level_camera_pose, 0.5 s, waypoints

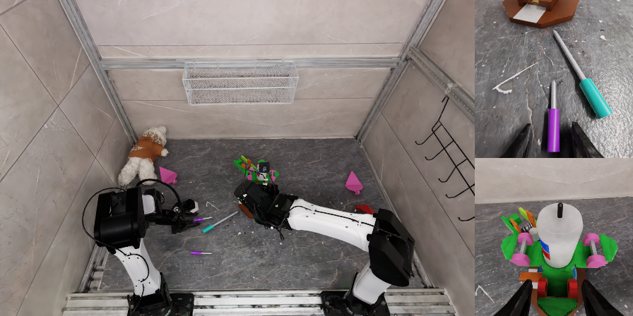R 83 703 461, 5 51 86, 100 0 -6, 52. L -167 883 418, 80 56 19, 23 1 -97, 40. Camera 897, 0 77 64, 100 0 0
R521676365505551586600500494052 L458721354580556519523501403040

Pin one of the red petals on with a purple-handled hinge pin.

R520675363506550586600500492052 L458718354580556519523500403000
